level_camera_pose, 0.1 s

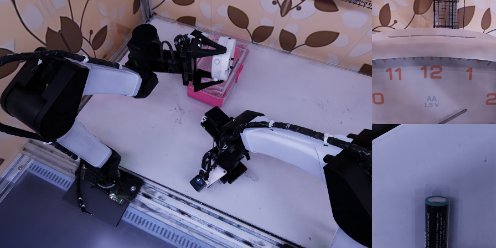R 91 682 228, -15 98 -13, -63 1 78, 29. L 79 430 421, 98 -6 -19, -6 -100 3, 92. Camera 701, 0 86 51, 100 1 0
R523670307485598487437501578029 L520608355598494481494400503092

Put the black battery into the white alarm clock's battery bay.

R523671307485598487437501578030 L520608355598494481494400503051
